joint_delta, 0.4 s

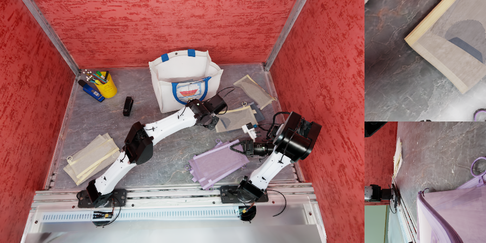R joints -37 111 44 -78 -58 -73, 191 -275 81, 17 93 -33, 16 -36 -92, 19. L joints -58 144 134 -57 -9 -20, 329 -173 87, 34 -24 -91, -59 -81 -1, 2. Camera -115 -40 934, 47 -1 -88, -3 -100 -1

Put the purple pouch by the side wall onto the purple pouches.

R497435479638551576525 L497480516504483495501
